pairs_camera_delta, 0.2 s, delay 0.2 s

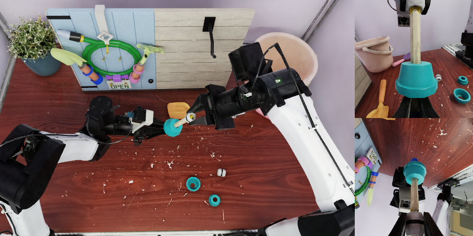R 40 -2 666, -71 28 64, 20 96 -20, 22. L -30 30 768, 99 7 7, -4 95 -31, 11. Camera 861, 5 -44 -90

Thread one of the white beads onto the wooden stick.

R: position x=-4 y=+1 z=+3 rotation rx=-0.1 ry=+0.3 rz=-0.1 grip=-22 | L: position x=+0 y=+0 z=+0 rotation rx=+0.0 ry=+0.0 rz=+0.1 grip=-11
